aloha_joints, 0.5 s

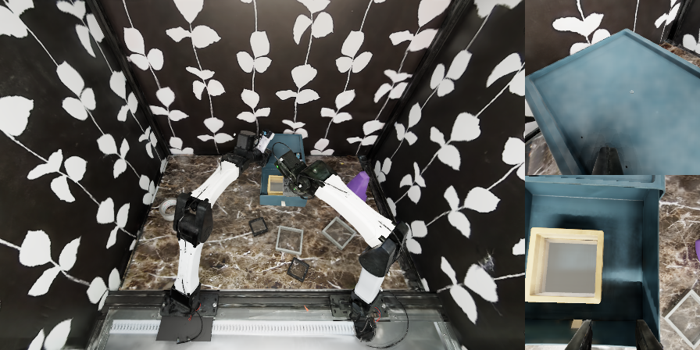R joints 42 105 113 -75 23 37, 347 -76 254, 52 -5 -86, -1 -100 5, 36. L joints -22 122 111 -18 16 10, 551 19 236, 65 -59 -47, -67 -74 1, 0. Camera -113 52 907, 62 -1 -78, 0 -100 1
[-0.382, 2.132, 1.940, -0.312, 0.285, 0.172, 0.00, 0.742, 1.826, 1.964, -1.315, 0.394, 0.649, 0.38]

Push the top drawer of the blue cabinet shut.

[-0.381, 2.150, 1.927, -0.359, 0.275, 0.171, 0.00, 1.083, 1.587, 1.306, -0.732, 0.844, 0.842, 0.37]
